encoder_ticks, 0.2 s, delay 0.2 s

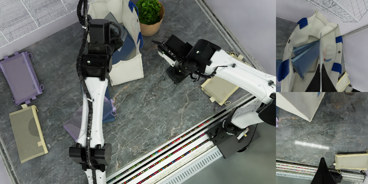R joints 24 88 79 -70 3 13, 286 -186 167, 18 4 -98, 18 -98 0, 0. L joints -34 131 144 -57 1 -40, 495 -29 260, 57 -42 -71, -5 -88 47, 3. Camera 102 87 1010, 22 -13 -97, -51 -86 0
2326,3050,2941,1250,2077,2191,0,1660,3537,3681,1403,2060,1590,3

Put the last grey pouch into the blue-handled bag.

2326,3050,2941,1250,2077,2191,0,1642,3569,3667,1420,2039,1605,22
